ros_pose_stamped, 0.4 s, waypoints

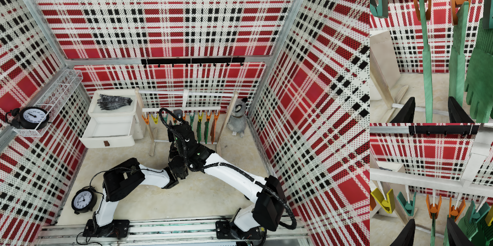R 369 -15 342, 95 26 -17, 27 -96 0, 41. L 377 -18 188, 99 14 5, 15 -99 -5, 40. Camera -122 -62 885, 67 1 -75, 1 -100 0
right_pose: {position: {x: 0.3691, y: -0.0146, z: 0.3417}, orientation: {x: -0.757, y: -0.103, z: -0.639, w: 0.087}}
right_gripper: {position: 0.0408}
left_pose: {position: {x: 0.3767, y: -0.0178, z: 0.1879}, orientation: {x: -0.688, y: -0.032, z: -0.722, w: 0.072}}
left_gripper: {position: 0.0398}

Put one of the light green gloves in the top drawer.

right_pose: {position: {x: 0.3690, y: -0.0145, z: 0.3417}, orientation: {x: -0.757, y: -0.103, z: -0.639, w: 0.087}}
right_gripper: {position: 0.0422}
left_pose: {position: {x: 0.4022, y: -0.0141, z: 0.1909}, orientation: {x: -0.681, y: -0.060, z: -0.726, w: 0.077}}
left_gripper: {position: 0.0399}
